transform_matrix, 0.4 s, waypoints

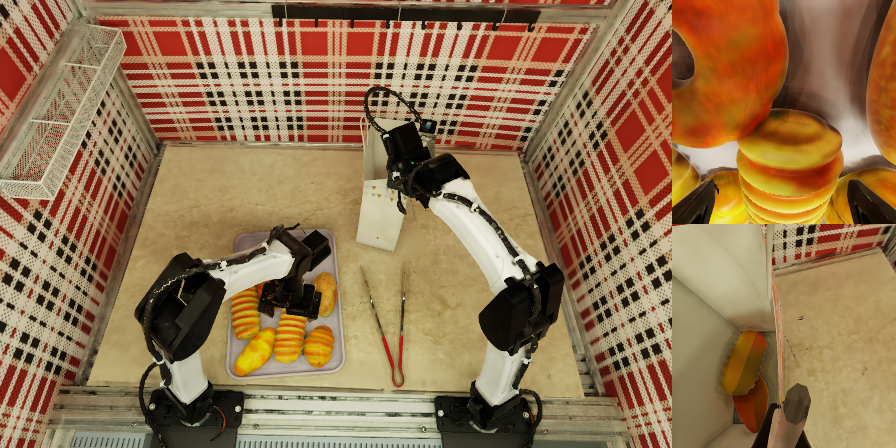R 451 -156 261, 67 -19 -72, -28 -96 0, 2. L 201 116 42, -18 4 -98, -11 -99 -2, 86. Camera -125 15 970, 53 0 -85, 2 -100 1
right matrix: 0.692 -0.278 0.667 0.451 -0.199 -0.961 -0.194 -0.156 0.694 0.001 -0.720 0.261; gripper: 0.002
left matrix: 0.978 -0.106 -0.182 0.201 -0.100 -0.994 0.038 0.116 -0.185 -0.019 -0.983 0.042; gripper: 0.086

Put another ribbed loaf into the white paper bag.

right matrix: 0.692 -0.278 0.666 0.451 -0.199 -0.961 -0.194 -0.156 0.694 0.001 -0.720 0.261; gripper: 0.000
left matrix: 0.979 -0.107 -0.172 0.201 -0.104 -0.994 0.029 0.114 -0.175 -0.011 -0.985 0.023; gripper: 0.087
